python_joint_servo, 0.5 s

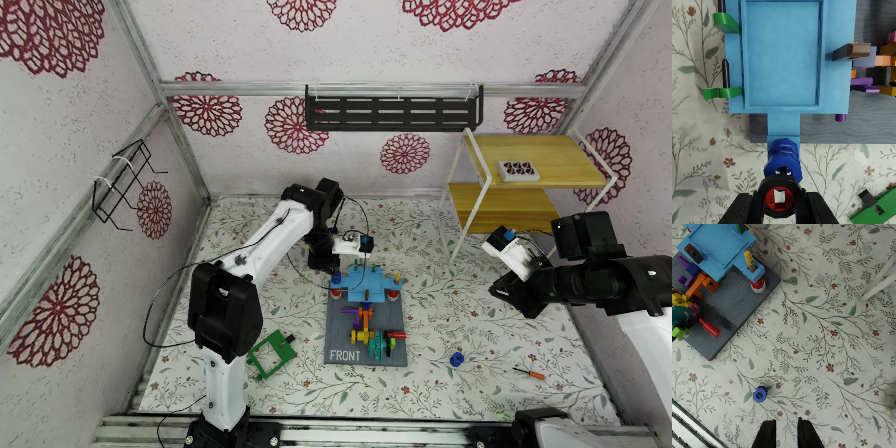R joints 6 65 81 -79 -17 -28, 227 -230 285, 41 32 -86, 62 -78 0, 15. L joints -25 115 107 -76 13 66, 352 96 168, 1 -25 -97, -100 3 -2, 29. Camera -74 76 833, 65 2 -76, 2 -100 -1
right.servo_j([0.105, 1.131, 1.406, -1.385, -0.300, -0.494])
right.gripper.move(0.015)
left.servo_j([-0.441, 2.000, 1.872, -1.335, 0.232, 1.145])
left.gripper.move(0.029)

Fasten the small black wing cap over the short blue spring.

left.servo_j([-0.437, 2.006, 1.860, -1.324, 0.271, 1.145])
left.gripper.move(0.000)
